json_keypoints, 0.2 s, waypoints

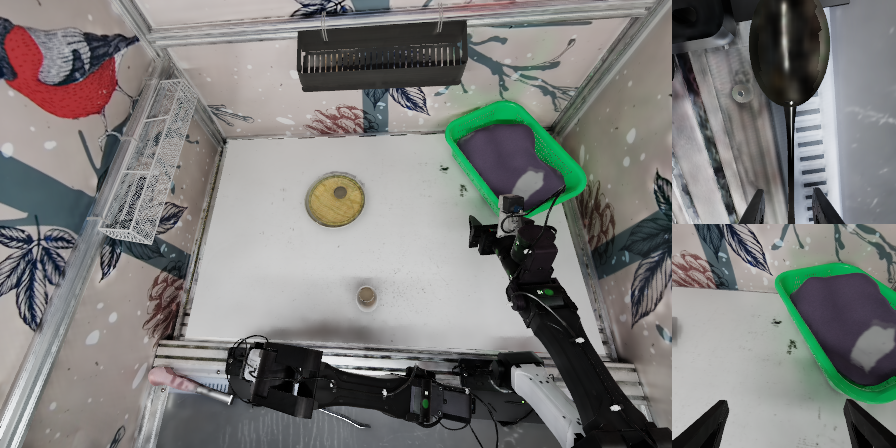R 345 -268 187, 89 9 -45, 11 -99 0, 87. L -48 -103 21, -2 -16 -99, -99 14 0, 35. Camera 5 10 925, 40 12 -91, 5 -99 -11
{"right": {"points": [238.8, -279.7, 241.3, 339.6, -215.4, 186.9, 351.0, -321.5, 187.2]}, "left": {"points": [-44.9, -83.9, 139.7, -74.8, -99.4, 21.2, -20.4, -107.0, 21.3]}}

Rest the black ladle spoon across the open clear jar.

{"right": {"points": [238.9, -278.3, 242.5, 339.8, -214.8, 187.3, 350.6, -321.2, 188.2]}, "left": {"points": [-45.3, -83.4, 136.7, -75.1, -98.5, 18.4, -21.6, -106.0, 18.2]}}
